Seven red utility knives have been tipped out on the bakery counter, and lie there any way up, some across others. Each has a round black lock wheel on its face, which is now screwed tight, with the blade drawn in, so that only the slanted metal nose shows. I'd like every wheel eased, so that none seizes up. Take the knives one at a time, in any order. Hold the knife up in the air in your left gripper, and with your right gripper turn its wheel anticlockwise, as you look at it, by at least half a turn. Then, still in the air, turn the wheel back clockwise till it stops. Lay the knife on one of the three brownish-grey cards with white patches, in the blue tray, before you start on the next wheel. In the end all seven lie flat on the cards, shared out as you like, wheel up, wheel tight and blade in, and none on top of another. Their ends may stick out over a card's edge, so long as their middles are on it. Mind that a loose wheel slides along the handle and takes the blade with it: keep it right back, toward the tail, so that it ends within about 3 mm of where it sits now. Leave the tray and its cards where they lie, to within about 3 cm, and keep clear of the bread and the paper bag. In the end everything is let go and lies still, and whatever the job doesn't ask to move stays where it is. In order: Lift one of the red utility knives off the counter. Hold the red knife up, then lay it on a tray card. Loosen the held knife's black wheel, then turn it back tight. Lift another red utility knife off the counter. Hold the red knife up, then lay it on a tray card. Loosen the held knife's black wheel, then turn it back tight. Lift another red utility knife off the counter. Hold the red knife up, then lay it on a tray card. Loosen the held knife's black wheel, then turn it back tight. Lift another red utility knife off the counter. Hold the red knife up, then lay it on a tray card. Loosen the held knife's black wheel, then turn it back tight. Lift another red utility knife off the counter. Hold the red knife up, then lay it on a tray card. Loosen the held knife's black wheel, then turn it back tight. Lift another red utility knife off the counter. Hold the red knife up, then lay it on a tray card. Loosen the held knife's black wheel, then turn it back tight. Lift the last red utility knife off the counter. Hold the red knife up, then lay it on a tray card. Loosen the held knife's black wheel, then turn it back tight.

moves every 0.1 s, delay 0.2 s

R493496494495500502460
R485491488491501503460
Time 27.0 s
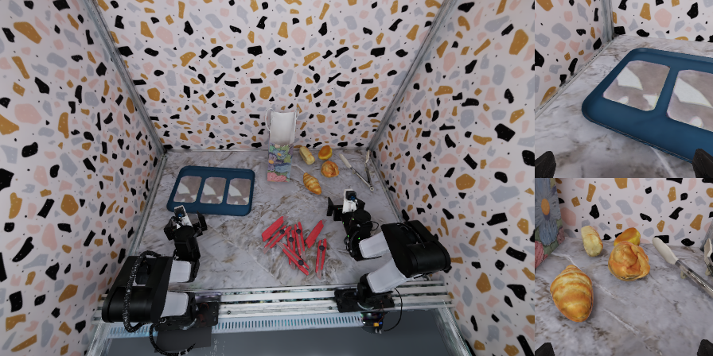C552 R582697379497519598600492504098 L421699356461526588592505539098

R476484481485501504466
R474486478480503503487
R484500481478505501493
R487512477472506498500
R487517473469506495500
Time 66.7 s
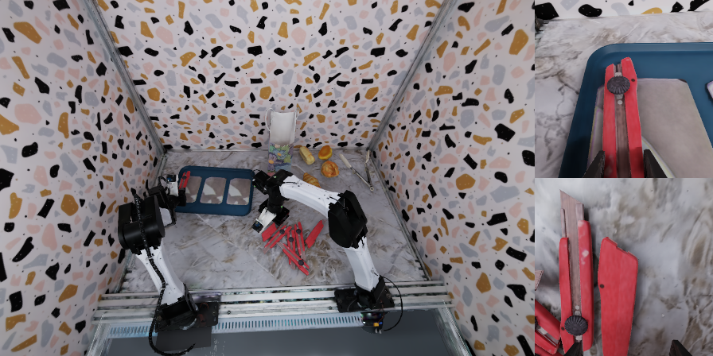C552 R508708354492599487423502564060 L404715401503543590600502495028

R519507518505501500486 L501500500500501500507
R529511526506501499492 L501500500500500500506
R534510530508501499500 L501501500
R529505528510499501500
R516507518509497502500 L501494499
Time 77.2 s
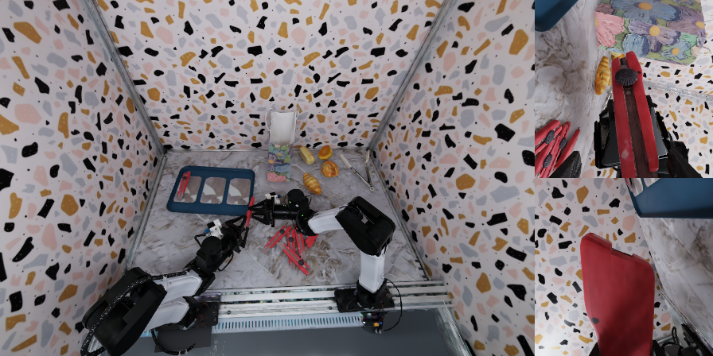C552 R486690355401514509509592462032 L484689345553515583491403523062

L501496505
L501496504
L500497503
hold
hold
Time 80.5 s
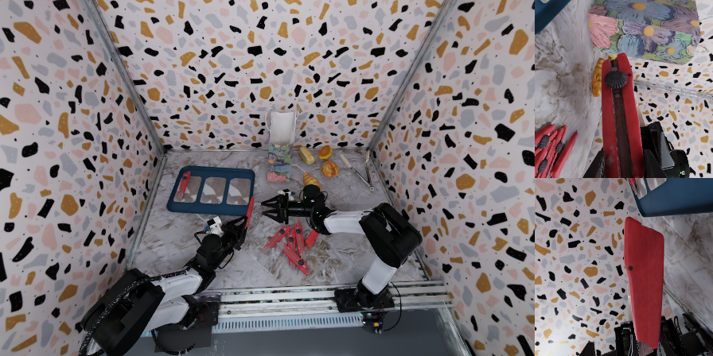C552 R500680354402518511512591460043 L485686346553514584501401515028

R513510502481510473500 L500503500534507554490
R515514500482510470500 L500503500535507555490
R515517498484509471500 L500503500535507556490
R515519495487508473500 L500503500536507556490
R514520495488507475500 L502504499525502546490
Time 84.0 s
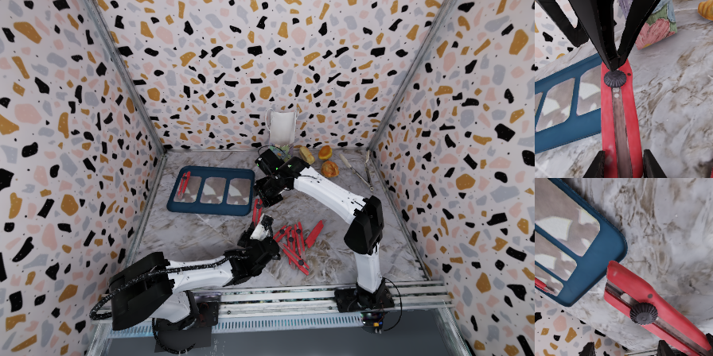C552 R495681361458590511551533421043 L493690344501537593590540483028

R504517497497501495500
R502507498499501497500
R502500499
R502499499
R502499499
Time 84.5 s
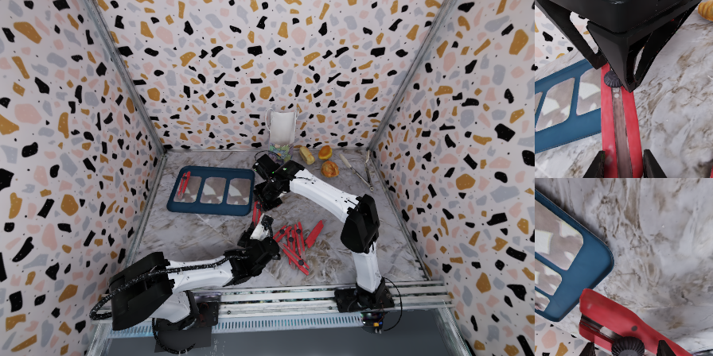C552 R496688361464593509551528419043 L493690344501537593590539484027

R501499499
hold
hold
hold
hold
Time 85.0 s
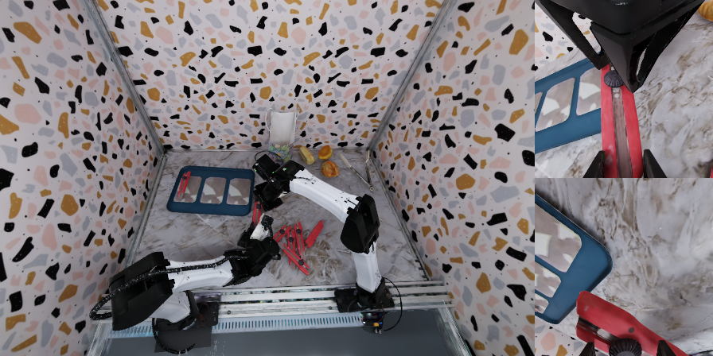C552 R496688361465593508552527419043 L493690344501537593590539484027

hold
R500498500
R499498501500500501495
R499498502500500501495
R499498502500500501493
R499498502500500501493
R499498501500500501493
R499498502500500501493
R499498502500500501493
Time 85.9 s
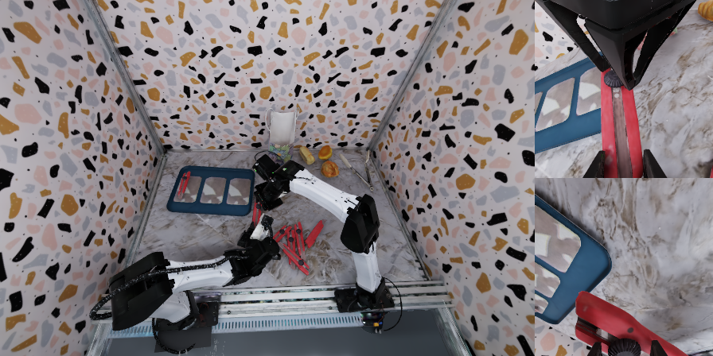C552 R496688361465593508552527419031 L493690344501537593590539484027

R498498501500500501493
R498498500500499501493
R498498500500499500493
R499499501500500500493
R499499501500500500495
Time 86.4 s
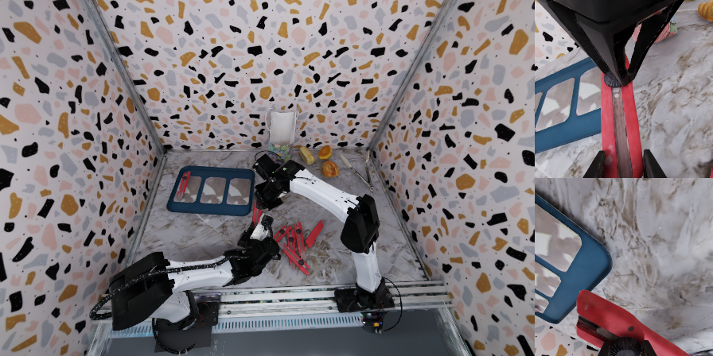C552 R496688361465593508552527419021 L493690344501537593591539484027

R499500501500500501495
R498500501500500501506
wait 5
R498500501509478498500
R498500501518456496500
R498500502525437494500
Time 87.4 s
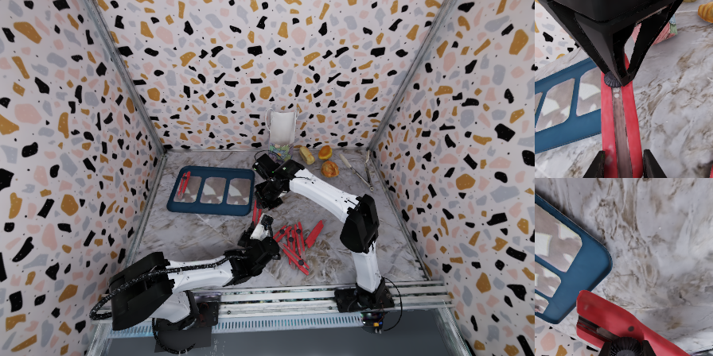C552 R496687361465593508554527420021 L493689344501536593591539484027

R499500502529427493500
R499500502530423492500
R499500501531420492500
R499500501532419491500
R500500501532419491500
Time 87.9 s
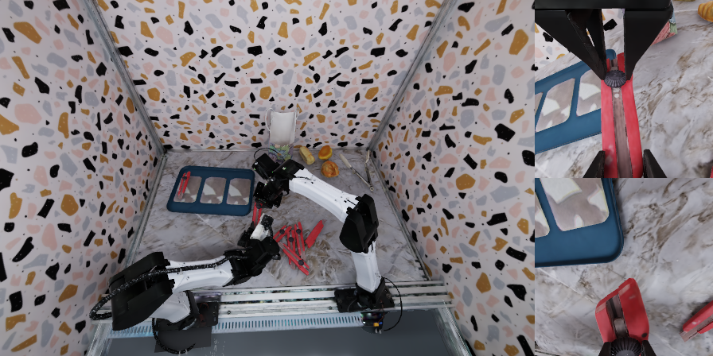C552 R496687361464593508593536494021 L493690344501536593590539484027

R500500501532419491500
R501500502532419491500
R501500502533419491500
R502500502533419491500
R503501503533419491500
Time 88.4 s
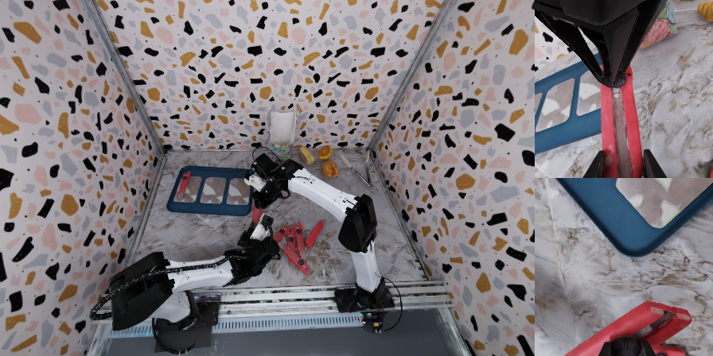C552 R495687362464593507554515583021 L493690344501537593590540483027

R503501504533419491500
R503501505533419491500
R504500506534419492500
R504500507528434493500
R504500508523449495500
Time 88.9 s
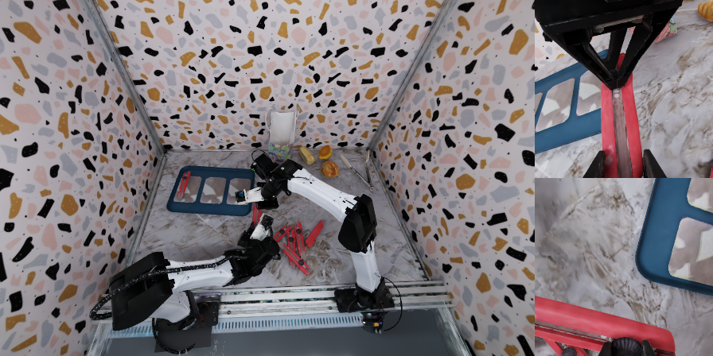C552 R495687361464593505461480590021 L493690344501537593590539483027

R503500508517466496500
R503500509513477498500
R503500510506494499500
R503500511500508501500
R503499511492531503500
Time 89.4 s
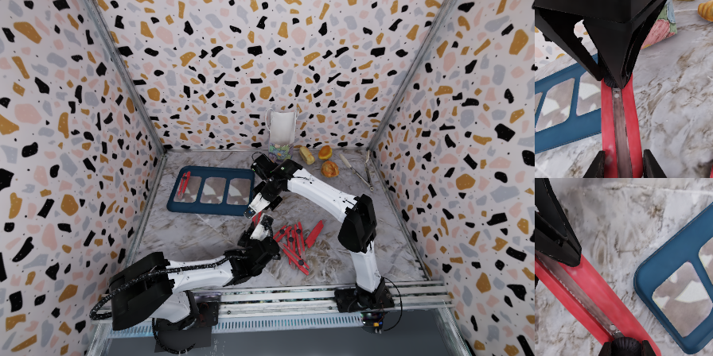C552 R495687361465593505426469559021 L493690344501537593590539484027

R502499511484550504500
R503499512479563505500
R503500512476570506500
R504500512475573506500
R504501511474575506500
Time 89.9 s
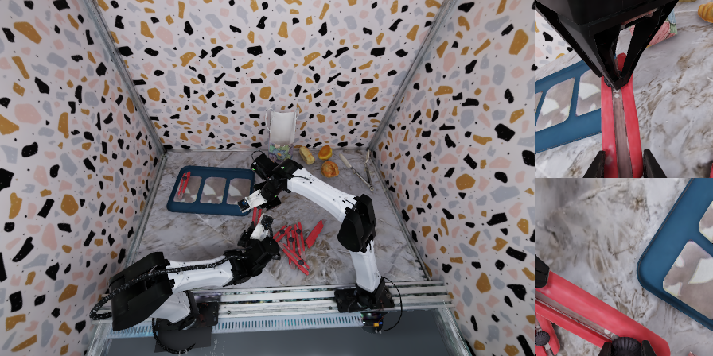C552 R495687361464593504465482592021 L493690344501536593591538484027

R504501511473575506500
R504501510473576506500
R504501510473576505500
R503501510473576505500
R503501509473576505500
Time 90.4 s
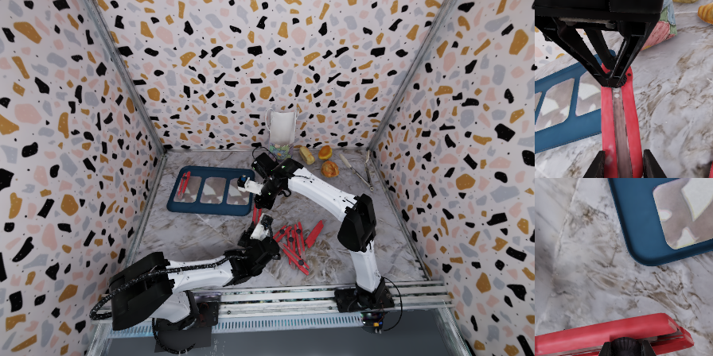C552 R495687362463593505548514586021 L493689344501536593591538484027

R503501509473576506500
R502501509473576506500
R502501508473575506500
R501500508474575506500
R500500507474575506500
